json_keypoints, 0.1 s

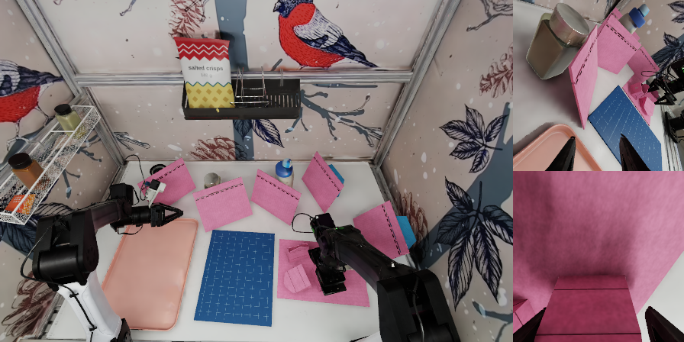R 229 -241 42, 0 0 -100, -97 -26 0, 90. L 404 239 112, 32 -89 -32, -60 -45 67, 43. Camera -86 -64 875, 67 4 -74, 4 -100 -2
{"right": {"points": [229.7, -241.3, 162.5, 282.3, -226.6, 42.4, 176.6, -254.9, 42.5]}, "left": {"points": [366.1, 346.2, 149.7, 385.3, 224.8, 132.8, 422.8, 252.8, 91.0]}}

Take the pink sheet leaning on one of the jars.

{"right": {"points": [229.5, -241.9, 208.3, 284.3, -226.5, 89.0, 177.0, -255.0, 87.7]}, "left": {"points": [366.2, 346.2, 149.5, 385.4, 224.9, 132.7, 422.7, 252.5, 91.3]}}
